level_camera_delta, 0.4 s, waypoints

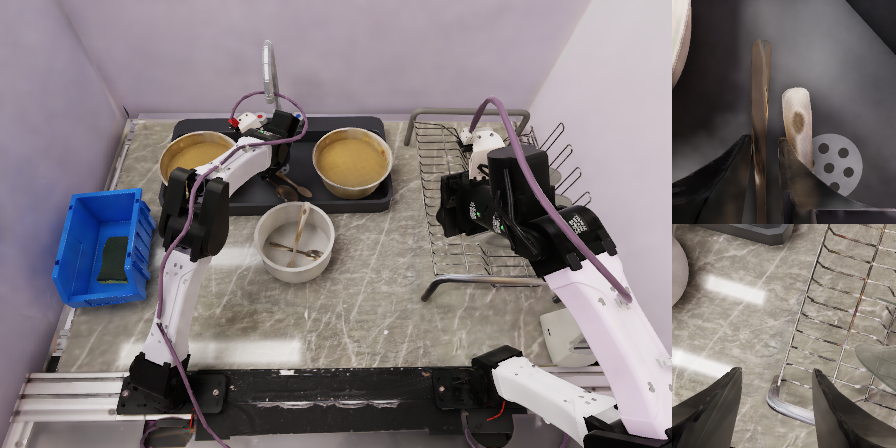R 219 582 382, -23 65 73, 96 1 29, 50. L -181 830 668, -48 69 53, 70 -6 71, 21. Camera 860, 2 86 52, 100 -2 0

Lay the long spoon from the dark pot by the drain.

R500500500500501500501 L510440470515516508519
